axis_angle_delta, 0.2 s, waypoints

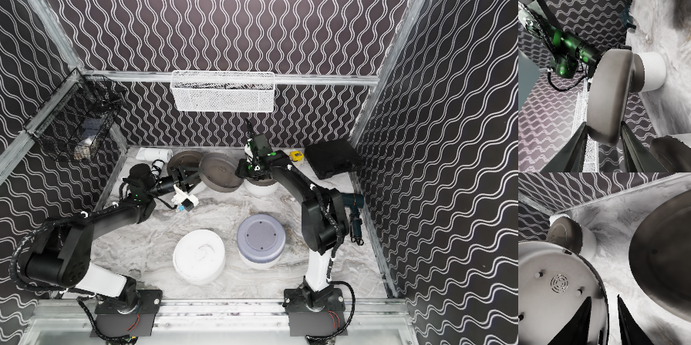R 413 -53 170, 39 50 -77, 18 -86 -47, 34. L 356 90 235, 45 -89 -6, 8 10 -99, 41. Camera -153 -94 885, 62 -3 -78, -1 -100 3

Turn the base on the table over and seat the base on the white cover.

right position: 0.0 -0.6 0.3; rotation: -0.89 0.22 -0.41 0.6; gripper: 3.4
left position: -0.1 0.0 0.1; rotation: 0.29 -0.92 -0.28 0.5; gripper: 2.7
